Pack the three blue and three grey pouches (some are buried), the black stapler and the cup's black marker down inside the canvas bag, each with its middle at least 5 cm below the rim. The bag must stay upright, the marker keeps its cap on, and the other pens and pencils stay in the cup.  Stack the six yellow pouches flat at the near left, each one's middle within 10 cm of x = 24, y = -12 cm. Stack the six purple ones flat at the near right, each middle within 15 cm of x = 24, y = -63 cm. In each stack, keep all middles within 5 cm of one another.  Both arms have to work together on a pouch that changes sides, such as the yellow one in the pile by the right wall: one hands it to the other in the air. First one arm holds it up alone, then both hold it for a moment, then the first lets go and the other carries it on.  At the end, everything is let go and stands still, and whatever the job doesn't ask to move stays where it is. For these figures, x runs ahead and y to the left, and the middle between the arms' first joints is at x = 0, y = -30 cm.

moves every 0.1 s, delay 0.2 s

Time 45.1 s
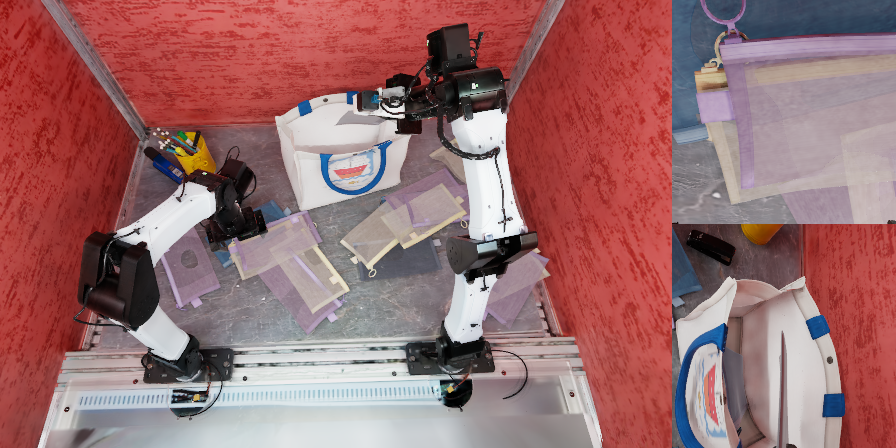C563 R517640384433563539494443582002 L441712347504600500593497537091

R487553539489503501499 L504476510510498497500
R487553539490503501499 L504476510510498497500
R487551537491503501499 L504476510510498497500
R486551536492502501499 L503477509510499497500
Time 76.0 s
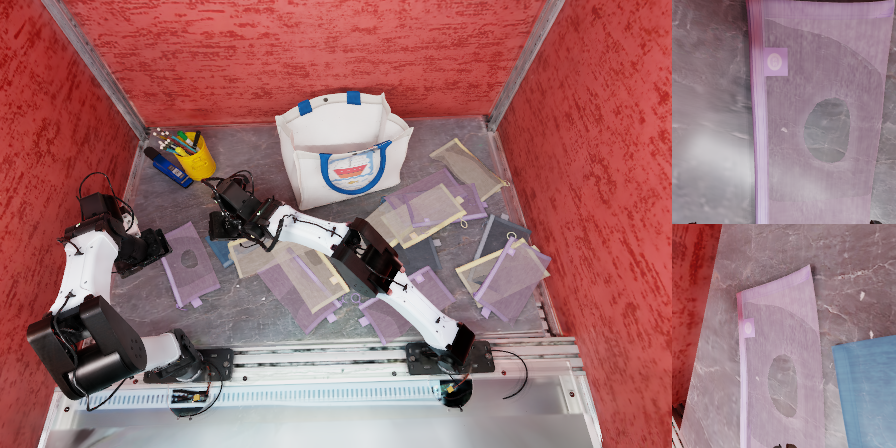C563 R419719351425566509565569533002 L390714334499597523587490548075

R492518482504502505500 L508538498503500501500
R491510493504503504500 L505530501
R492511500503503502500 L503527500500500500500
R496517501502503500500 L502520498
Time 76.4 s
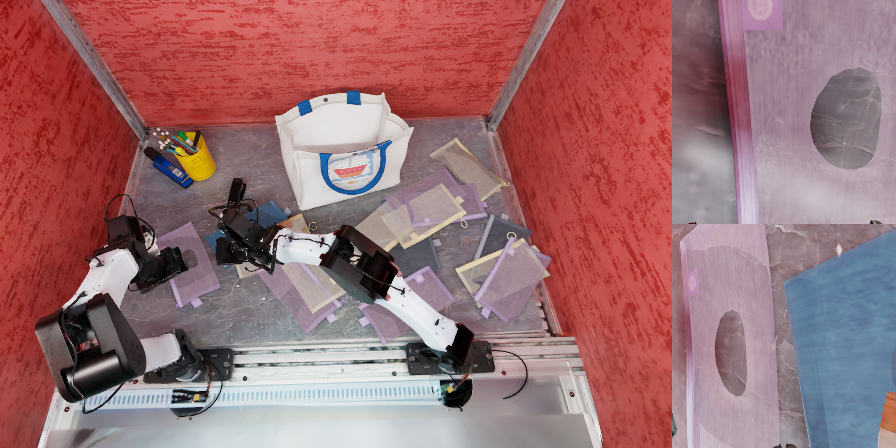C563 R418729343424565509563570534002 L394727331499597524588490547075

R499525500 L502514496497499499500
R500519499 L503509495
R500511499 L503508494497499499500
R500506499 L503508494497499499500
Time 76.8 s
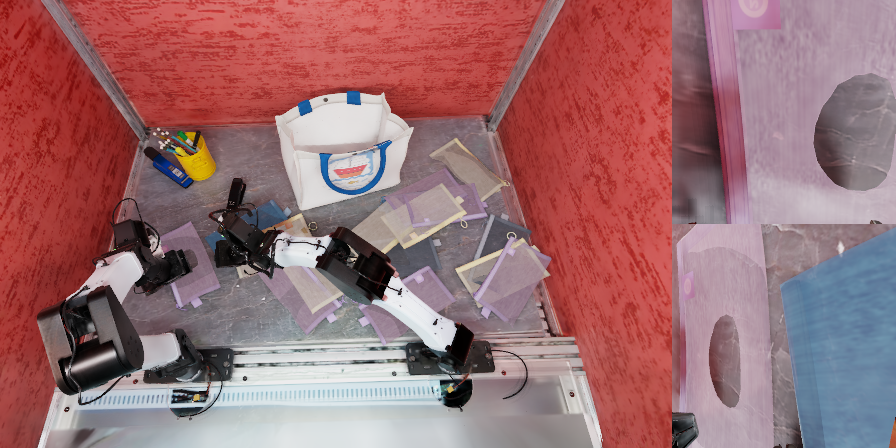C563 R417733344424564510563570534002 L394730331499597524588489547075

R501507498 L503509493497499499500
R502508498 L503508493497500499500
R502508498 L503508493497500499500
R502508498 L502508494497500499500
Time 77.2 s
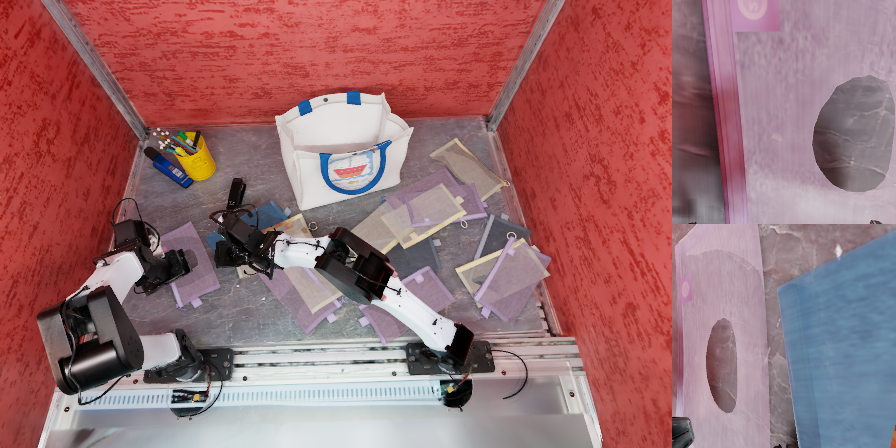C563 R417732344423563511563570534002 L394730331499597524588489547075

R503507499 L502505496
R503506500 L501503498
R503506499
R503506499
